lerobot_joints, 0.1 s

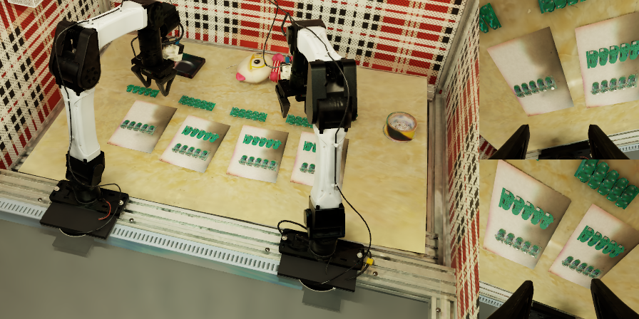R joints 21 108 98 -80 -3 -10, 326 -170 148, -4 4 -100, 50 -86 -5, 58. L joints -16 101 91 -80 0 5, 311 221 160, 0 1 -100, -33 -94 -1, 58. Camera -705 -290 1068, 66 18 -73, 26 -97 0
{"right_j1.pos": 20.7, "right_j2.pos": 108.3, "right_j3.pos": 98.2, "right_j4.pos": -80.3, "right_j5.pos": -2.6, "right_j6.pos": -9.5, "right_grip.pos": 65, "left_j1.pos": -15.6, "left_j2.pos": 100.8, "left_j3.pos": 90.9, "left_j4.pos": -79.8, "left_j5.pos": -0.2, "left_j6.pos": 4.8, "left_grip.pos": 66}

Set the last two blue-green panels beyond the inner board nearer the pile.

{"right_j1.pos": 19.6, "right_j2.pos": 105.5, "right_j3.pos": 96.8, "right_j4.pos": -81.5, "right_j5.pos": -0.2, "right_j6.pos": -6.6, "right_grip.pos": 66, "left_j1.pos": -15.6, "left_j2.pos": 100.8, "left_j3.pos": 90.9, "left_j4.pos": -79.8, "left_j5.pos": -0.2, "left_j6.pos": 4.8, "left_grip.pos": 66}
